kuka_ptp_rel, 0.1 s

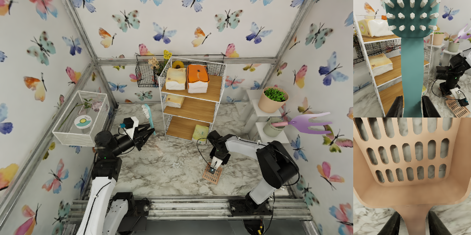R joints 29 97 53 -45 6 -117, 250 -187 25, 6 -8 -100, 56 83 -3, 36. L joints 0 43 41 2 54 -1, 252 178 367, 61 -79 0, -79 -61 0, 24. Camera -120 62 896, 63 0 -77, -1 -100 -1

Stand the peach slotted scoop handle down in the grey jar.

R: PTP_REL {A1 0.01, A2 -0.75, A3 1.16, A4 -1.46, A5 0.00, A6 0.02}
R: GRIP(29.2)
L: GRIP(18.1)
